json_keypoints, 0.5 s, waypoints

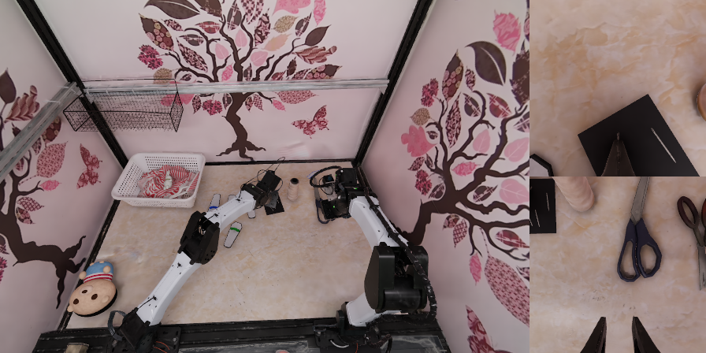R 357 -302 138, 41 7 -91, 19 -98 0, 26. L 515 -88 16, 56 -18 -81, -32 -95 -1, 0. Camera -128 -49 894, 66 -3 -75, -4 -100 0
{"right": {"points": [307.5, -310.8, 246.9, 352.4, -279.6, 137.6, 360.8, -324.5, 137.8]}, "left": {"points": [447.9, -66.5, 112.7, 512.3, -97.8, 15.9, 518.6, -78.9, 16.1]}}

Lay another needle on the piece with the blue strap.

{"right": {"points": [307.3, -311.0, 246.7, 352.2, -279.5, 137.5, 360.7, -324.9, 137.7]}, "left": {"points": [445.7, -64.9, 150.0, 515.8, -98.4, 58.0, 521.7, -79.3, 57.7]}}
